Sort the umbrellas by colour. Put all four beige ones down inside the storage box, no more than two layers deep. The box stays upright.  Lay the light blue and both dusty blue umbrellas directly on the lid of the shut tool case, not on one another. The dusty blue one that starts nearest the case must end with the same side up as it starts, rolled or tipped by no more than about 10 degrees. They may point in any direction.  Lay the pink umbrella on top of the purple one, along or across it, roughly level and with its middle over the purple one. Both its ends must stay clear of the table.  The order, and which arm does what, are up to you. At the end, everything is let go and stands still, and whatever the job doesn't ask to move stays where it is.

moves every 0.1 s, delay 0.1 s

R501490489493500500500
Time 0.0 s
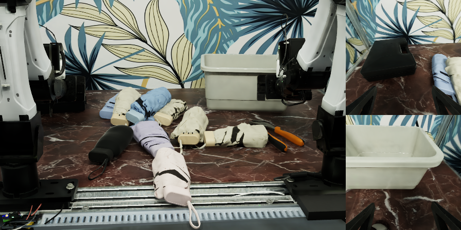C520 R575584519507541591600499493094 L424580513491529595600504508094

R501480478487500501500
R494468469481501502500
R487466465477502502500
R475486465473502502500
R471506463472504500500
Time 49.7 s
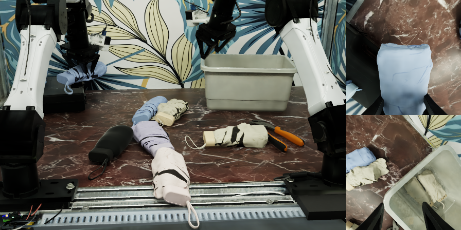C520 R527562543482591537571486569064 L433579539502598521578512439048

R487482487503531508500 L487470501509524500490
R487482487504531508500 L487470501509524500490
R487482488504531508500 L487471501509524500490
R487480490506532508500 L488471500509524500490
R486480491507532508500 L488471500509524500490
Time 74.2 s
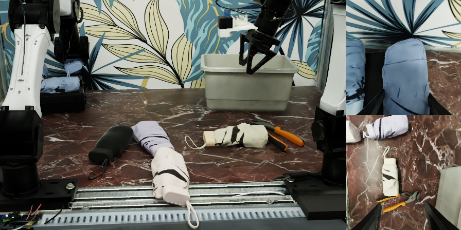C520 R546560489463593502493495600072 L420576568491576564599500514056

R498528488498499497505 L472499518503496501490
R497537487498498497500 L471502523503496501490
R497528493 L476500518503497500490
R497522500503499499500 L485504509501498500490
R496517503504499499500 L494504504501500500490
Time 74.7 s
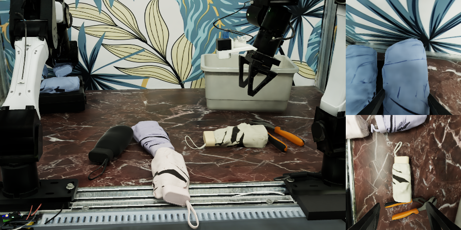C520 R545572481465593495492502600077 L409581573487577562598500520056

R497518502503499499500 L499502505502501500490
R497517501 L499502507502501500490
R498514502 L500504507
R497511502502499499500 L501504507502501500490
R497509503 L501499507
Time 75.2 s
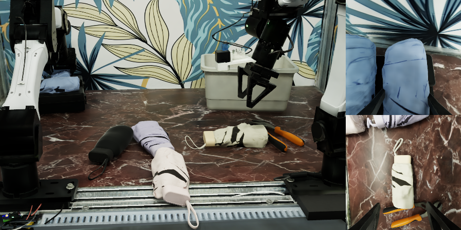C520 R545579480465593495492502600077 L408587572487580559598501520056

R498509502 L500497507503500501490
R498511500 L500500507
R498512500500499498500 L500503507502501500490
R498508501 L500502507
R499505502 L500501507
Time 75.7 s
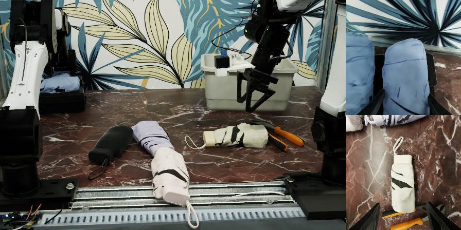C520 R544581480465593496491501600077 L408588573487580558598501520056

R499505501 L501501505
R500505501 L501501504
R500505501 L501501504
R500505500 L501501504
R500505500 L501501504
R500504500 L500501503
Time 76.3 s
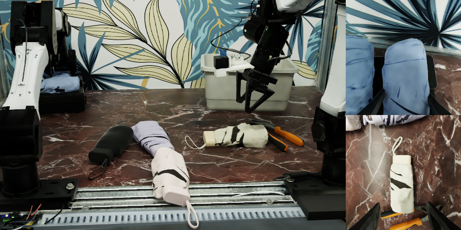C520 R544582480465594496491500600077 L408588573487580559598501520056

R500503500 L500501502
hold
hold
hold
hold
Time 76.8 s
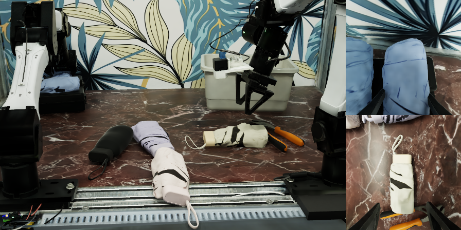C520 R544583480466594496491501600077 L408588574488579560598500520056

hold
R496515498 L501501500500500500519
R493527498 L501501500500500500519
R492532497 L500501500500499500517
R492528503
R492521507504502502500
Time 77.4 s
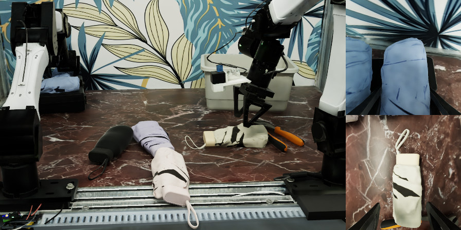C520 R543591477467594492490505599077 L408589574488579560598500519074

R492518508504502502500 L499498499
R493515507503501501500
R494512507503501501500
R495509506503501501500 L499498499
R497506504
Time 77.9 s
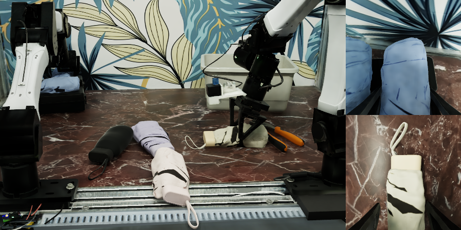C520 R541598478467594494491503600077 L408589574488579560598500519074

R497505504
R497506503
R497508502
R498508501
R498505502
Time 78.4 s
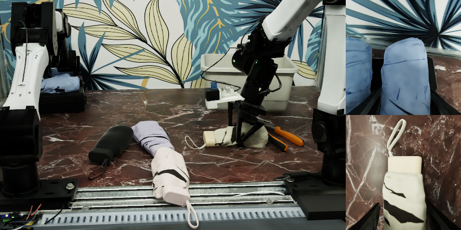C520 R540601478466594495491502600077 L408589574488579560598500520074

R499502503
R499501503
hold
hold
R500500501500500500460
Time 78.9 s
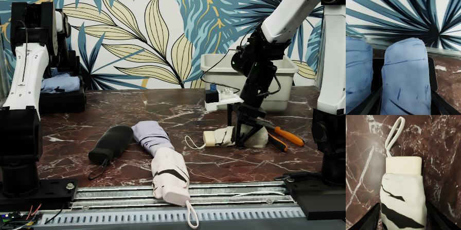C520 R539602479466594496491501600077 L408589574487579560598500520074

R500500500500500500460
R500500501500500500460
R500500501500500500460
R500499501500500500460
R500499501500500500460
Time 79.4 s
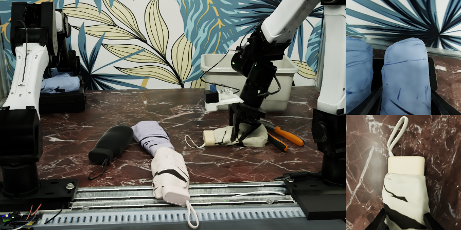C520 R539602479466594496491502600047 L408589574487579560598500520074

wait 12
R499486501 L501482497502501500500
R499473500 L501465494503501501500
R499455501 L507448484504501501500
R499441501 L513437477505501501500
R499440499502500502490 L518453468502501500500
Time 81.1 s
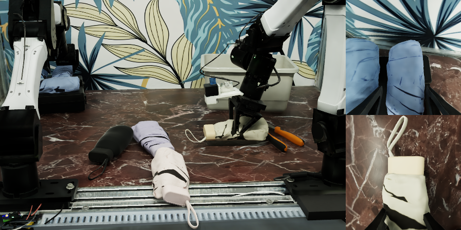C520 R539596480468594495492503600047 L408580570487579560598500520074

R501447495 L524471466500501500500
R502456491 L527492466497501499500
R503470489 L519504480
R502468493 L517505482499500499500
R501463496502500501490 L517502478499499500500
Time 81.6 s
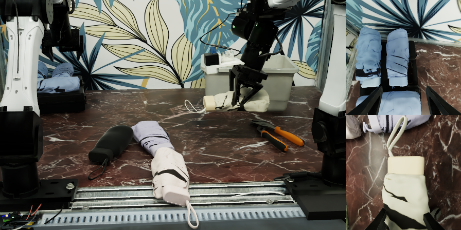C520 R539579480467594495492502600047 L417570556489580558598500518074

R500456500503500502490 L522499470499499500500
R500464500504500502490 L519491482
R502465501504500502490 L519490483502500499500
R504465502504501501490 L518495480501499499500
R504459507506501502490 L521502471498499499500
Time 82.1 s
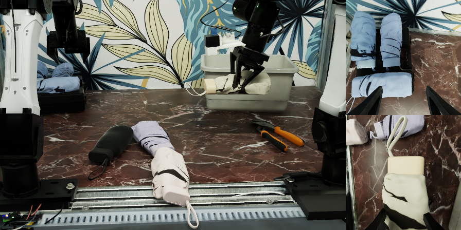C520 R539568481467594497492501600047 L424569544490582556598500518074

R503467506506501502490 L518501479
R506476513506501502490 L518498480499500500500
R508482519506501501490 L518500476498499500500
R509480529508501501490 L522503467497499500500
R505485525507500501490 L518502476
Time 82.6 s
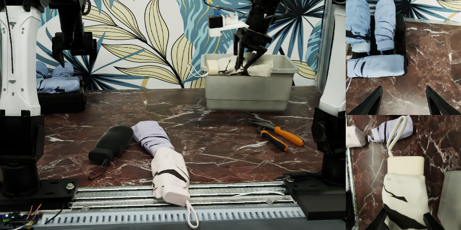C520 R541558487466594503495495600047 L432569532490584553599500517074

R505491526507499501490 L517502475497499499500
R506495528508500501490 L516503473496498499500
R508495537509500502490 L520506464494499500500
R505494531509500502490 L517504473495499500500
R504493534511499502490 L516504473496499500500
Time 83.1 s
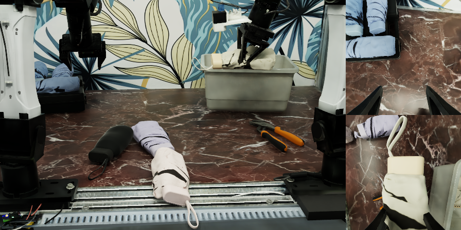C520 R545556497467594508497491600047 L440568520492586551599500516074

R504492536512499502490 L516505470495498500500
R506492542512500502490 L520508462494499500500
R504492535511500502490 L516505472495499500500
R504492536511500502490 L515505472495498501505
R504491537512500502490 L515506470494498501505
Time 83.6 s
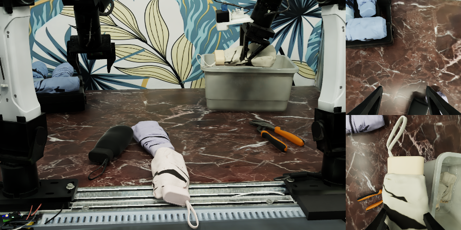C520 R547557508467593515499484599047 L448567508494588548599499515075

R506491544513500502490 L520508462493498501500
R504492536512500502490 L514506471494498501500
R504492536512500502490 L513505471495497501500
R505490538512500502490 L514507468494497501500
R507489546513500502490 L518508461493498502500
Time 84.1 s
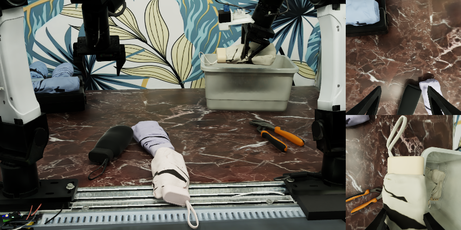C520 R550558518467592521501478597047 L455567497495590544599498515079

R505489538512500501490 L513506470494498502500
R504490537512500501490 L511506471494497502500
R504489538513500501490 L512507468494497502500
R506488545514500501490 L516507461493498503500
R506489538513500501490 L511506470494498502500
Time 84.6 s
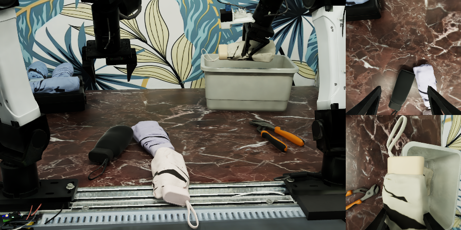C520 R553558530468590528502471596047 L464567484497592540599498513079

R507489538513500501490 L509506470494496503500
R506488540513500501490 L511507468494496503500
R507487547514501501490 L516507461493497503500
R506487539513501501490 L510506470494497503500
R506490537513500501490 L507507471495496504500
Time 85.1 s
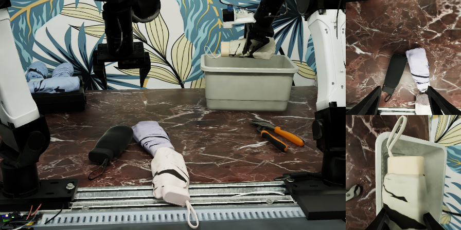C520 R556558543469588536504464593047 L472567471499594535599497511079

R507490539513500501490 L510508468495496504500
R508490547514501501490 L515509462494497504500
R506489540513501501490 L509508471495497504500
R506497534511500500490 L507511473495496504500
R505502532510500500490 L510515470494496505500
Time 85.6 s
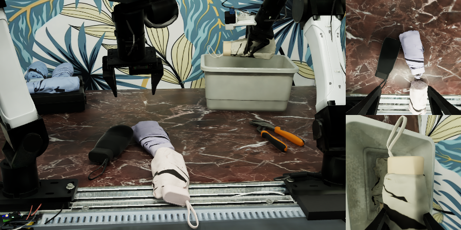C520 R559561554469586541506458591047 L479568459500595532599497511079

R505507537511500500490 L515518463494497505500
R505503532511500501490 L509517472494497505500
R505508527509500501490 L508519472494496505500
R504510524509499501490 L511521470494496505500
R503518524507499501490 L516524463493498505500
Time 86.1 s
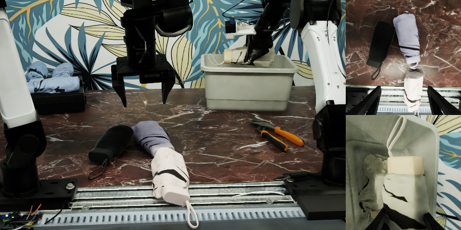C520 R561568560470585543507457590047 L486570448501596529599495512079

R501517519506499501490 L510522471494498506500
R501523517504499501490 L510521473494497505505
R501524516504499501490 L513521470494497504505
R501524518505499501490 L517522465494498504500
R501520517505499501490 L513519472495498504500
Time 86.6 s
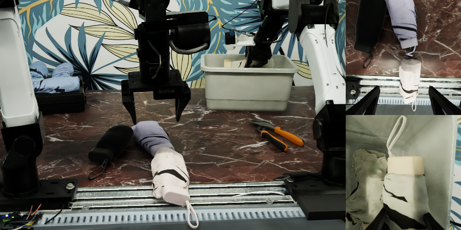C520 R561578564470586542507458591047 L493576436500597524599497511083

R501518515505499501490 L511517477496497504500
R501513515505499502490 L510514481496497503500
R501511515505499502490 L510513480496498503500
R501510514505499502490 L509511483497498503500
R501507513505499502490 L508510485497498503500
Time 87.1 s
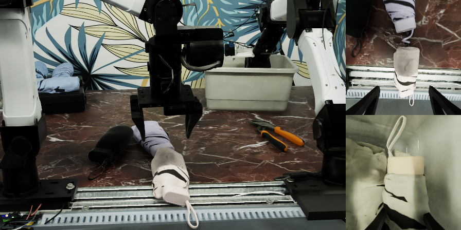C520 R562587565471587540507461592047 L497581428500598520599498512083

R500502513506498502490 L507509488498499503500
R499500513506498502490 L507508489498499504500
R499501512506498502490 L506507490498499504500
R499501512506498502490 L506507490498499504500
R499501513506499502490 L504508490498500504500
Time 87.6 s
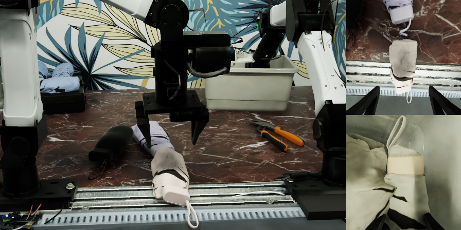C520 R563591566471587539507461592047 L500582424500598518599498513083

R499501512506499502490 L503507492498500504500
R499500511506499502490 L502506494498500504500
R499499511505499502490 L501506496499500504500
R499500510505499502490 L500505497499500504500
R499500510505499502490 L500505497499500504500
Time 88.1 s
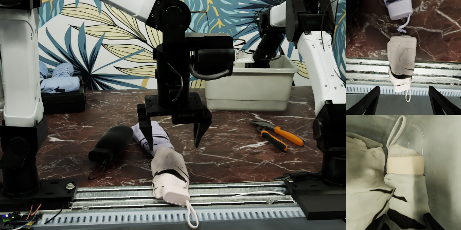C520 R562591567471587540507461592047 L501583422500598518599497513083

R499499510505499502490 L500505497499500505500
R499499509504499502490 L499505497499500504500
R499500506503499501490 L497503498499500504500
R499500504 L495501499
R499500503 L496500500
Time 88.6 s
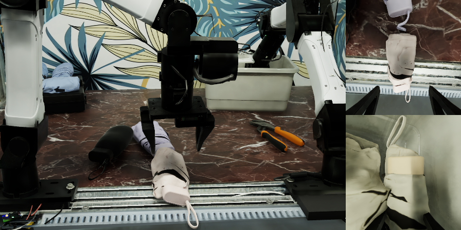C520 R562591568469585542507458590047 L501584421498599517599500513083

L498500500
hold
hold
hold
hold
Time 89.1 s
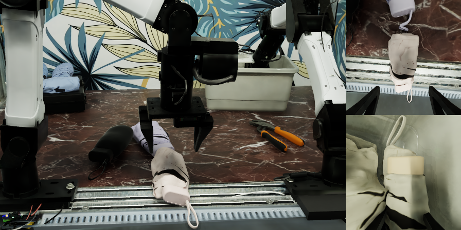C520 R562591569469585543507457590047 L501584421496599516599502513083

R500500499500500500519 L499515503
R500500499500500500519 L498528505
R500500499500500500517 L497535505
R500502496 L498535506
R500502495 L503529507501501497500
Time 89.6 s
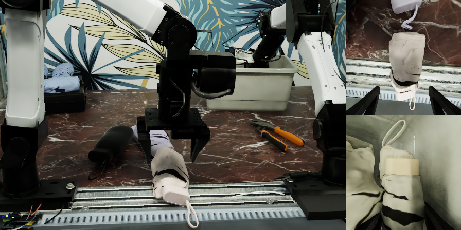C520 R562591570469584545507455589065 L499591421494598516599504514083

R500502495 L504524508501502496500
R500502495 L504521507501502497500
R500502495 L503518507
R500500496 L502516507
R500499497 L500512506
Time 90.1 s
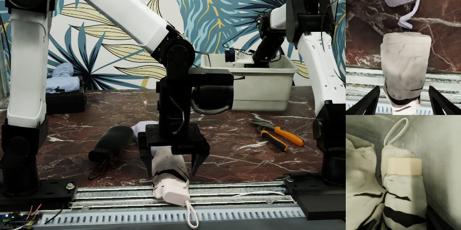C520 R562592570469584544507456589065 L500599423496599516599502513083

R500498498 L499511506
R500498498 L498511505
R500498499 L497513505
R500498500 L497513506
R500498500 L497511505
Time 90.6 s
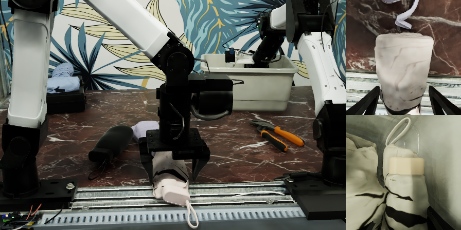C520 R562592569469585543507457590065 L500602423497599516599501513083

R500497500 L497508505
R500497501 L497506504
R500497501 L497505504
R500497501 L496505504
R500497501 L496505504
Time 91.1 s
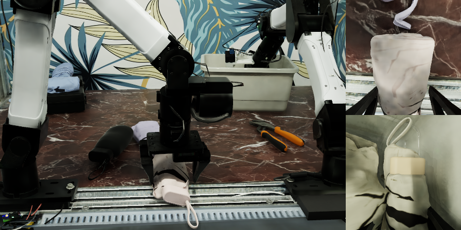C520 R562592569469585543507457590065 L500603424497599516599501513083

R500497501 L496504504
R500497501 L498502503
R500497501 L500501502
R500497501
R500497501
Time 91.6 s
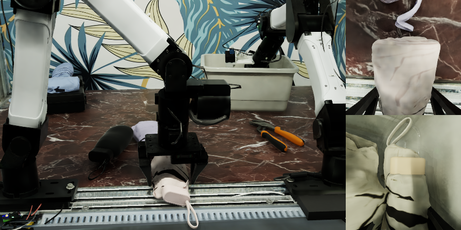C520 R562592569469585543507457590065 L500604425497599516599501512083

R500497501
R500497501
R500497501
R500497501
R500498501
R500497501
R500498501
R500497501
R500498501
R500498501
R500498501
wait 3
L499500500500500500460
L499500500500500500460
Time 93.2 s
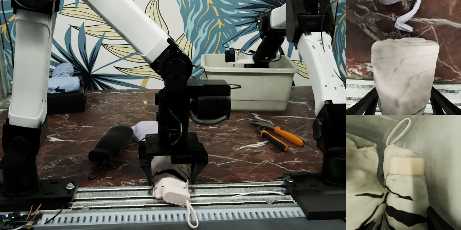C520 R562592569469585543507457590065 L500604425497598517599501512074

L499500500500500500460
L500499500500500500460
L499499500499500500463
L500499500499500500467
L500499500499500500467
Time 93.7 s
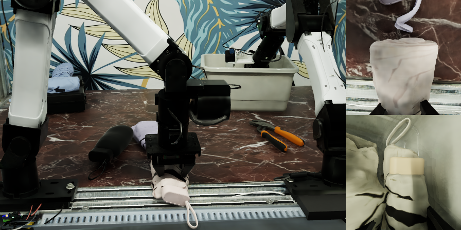C520 R562592569469585543507457590065 L500604425497599517599501512034

L500499500499500500467
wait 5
R499491498 L500483499
R499482496 L500468499
R498470493502500500500 L500447503
R499461492 L504432508501499497490
R499462491 L501442522501498497490
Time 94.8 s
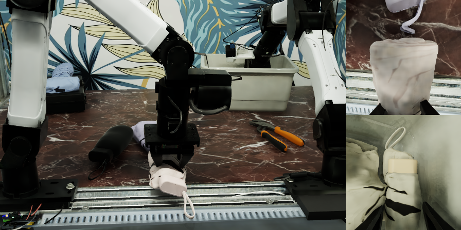C520 R562585568469584544507455589065 L499596425495599516599503512034

R499469490500500500500 L493461533501497499490
R499479489 L487479538
R498484486 L489488539500499501490
R498482487498500500500 L497488540501500498490
R497480486 L502488541501500496490
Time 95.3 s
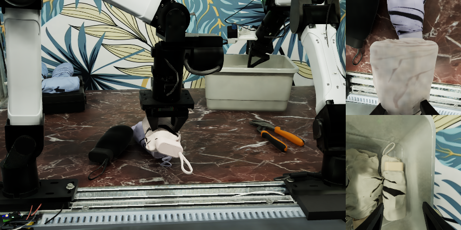C520 R562571566469582548507452587065 L495585439492599514598505519034

R496478483 L504490543502501496490
R495480481 L504493544501501497490
R495484479498500499500 L503495544501501497490
R495491475 L503499544501500497490
R495500471496501499500 L504501543502501496490
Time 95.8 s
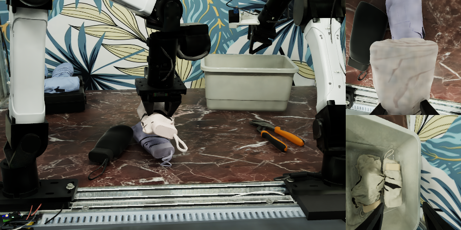C520 R562558561468580550506449586065 L491584456492599512597505525034

R497506472495501499500 L506502541502501496490
R498509481496501499500 L510501532503502496490
R498508488498502499500 L513506522504502495490
R498510489498502499500 L514510514504502495490
R498511488497502499500 L514513510504502495490
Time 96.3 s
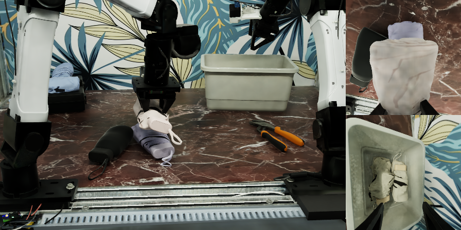C520 R561554551468581549506450587065 L489587467491599511596505526034

R499509491 L511516508503501496490
R499509493 L510515507503501497490
R500511494498502499500 L510512508503500496490
R499512494497502499500 L510510508504500496490
R499512494498502499500 L509509508504500496490
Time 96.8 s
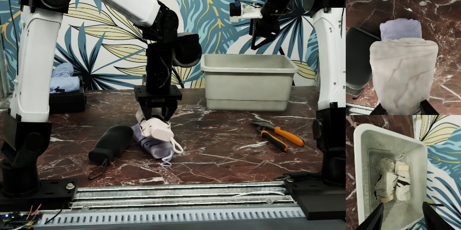C520 R560553547468581549506450587065 L490592468492599511597505525034

R499511494498502499500 L509510508503500497490
R499512494497502499500 L509509508503500497490
R500511498498502499500 L509506508503500497490
R500513500498502499500 L508504506503500497490
R500514500497502499500 L507503506503500497490
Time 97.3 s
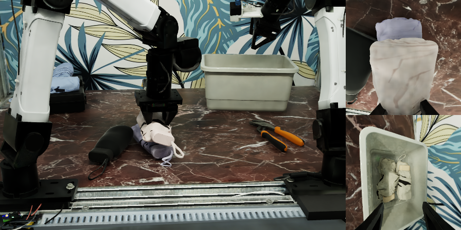C520 R560552545468581549506450586065 L491595468493599512597504525034

R500514500497502499500 L507502505503500498490
R500513500497502499500 L507502505503500498490
R500512500497501499500 L507502505503500498490
R500510500 L506501505502500498490
R500508501 L505501504
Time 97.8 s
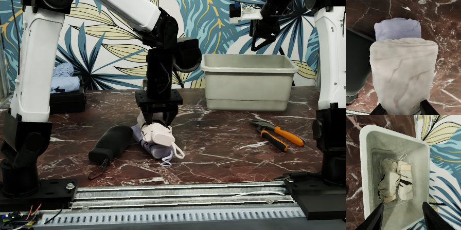C520 R560554545469582548507451587065 L491595469494599512597503525034

R500508501 L503501503
R500506501 L502500502
R499506501
R499506501
R499506501
